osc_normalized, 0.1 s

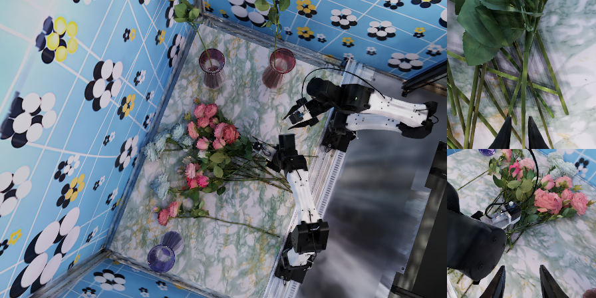R 242 -192 234, 49 58 -65, 77 -64 1, 35. L 237 -69 50, 29 -3 -96, -12 -99 0, 17. Camera 405 40 1210, 2 -6 -100, -93 -36 0

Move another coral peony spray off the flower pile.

[0.000, 0.000, 0.000, 0.000, 0.000, 0.000, 0.23, 0.003, 0.001, -0.010, 0.000, 0.000, 0.000, 0.65]
